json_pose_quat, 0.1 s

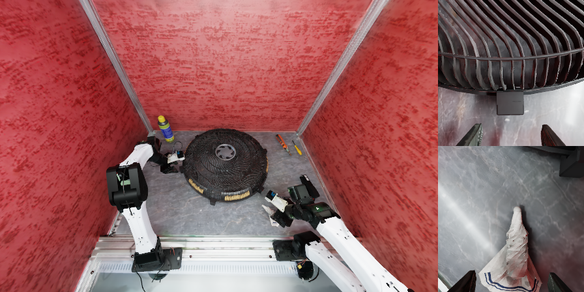R 149 -244 62, 25 26 -93, 71 -71 -1, 60. L 426 273 64, 9 -49 -87, -98 -19 0, 51. Camera -25 52 797, 63 -4 -77, -6 -100 1
{"right": {"position": [0.149, -0.244, 0.062], "rotation": [0.076, -0.909, -0.374, -0.168], "gripper": 0.060}, "left": {"position": [0.426, 0.273, 0.064], "rotation": [0.164, 0.745, -0.616, 0.195], "gripper": 0.051}}

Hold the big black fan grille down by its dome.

{"right": {"position": [0.163, -0.238, 0.035], "rotation": [0.071, -0.913, -0.362, -0.175]}, "left": {"position": [0.428, 0.261, 0.040], "rotation": [0.169, 0.753, -0.605, 0.193], "gripper": 0.050}}
